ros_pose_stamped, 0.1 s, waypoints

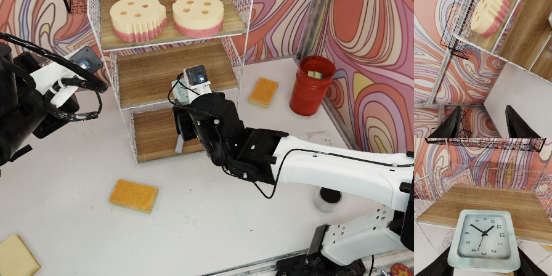R 341 -75 293, 96 15 -25, 16 -99 1, 61. L 284 147 456, 91 -19 -36, -41 -43 -81, 53. Camera -123 -9 789, 58 -12 -81, -22 -98 -1
right_pose: {position: {x: 0.3408, y: -0.0750, z: 0.2928}, orientation: {x: -0.789, y: -0.066, z: -0.610, w: 0.044}}
right_gripper: {position: 0.0615}
left_pose: {position: {x: 0.2841, y: 0.1472, z: 0.4556}, orientation: {x: -0.670, y: 0.481, z: -0.516, w: 0.231}}
left_gripper: {position: 0.0533}

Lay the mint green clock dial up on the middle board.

right_pose: {position: {x: 0.3436, y: -0.0724, z: 0.3001}, orientation: {x: -0.787, y: -0.056, z: -0.613, w: 0.036}}
right_gripper: {position: 0.0209}
left_pose: {position: {x: 0.2841, y: 0.1472, z: 0.4573}, orientation: {x: -0.668, y: 0.481, z: -0.517, w: 0.235}}
left_gripper: {position: 0.0539}
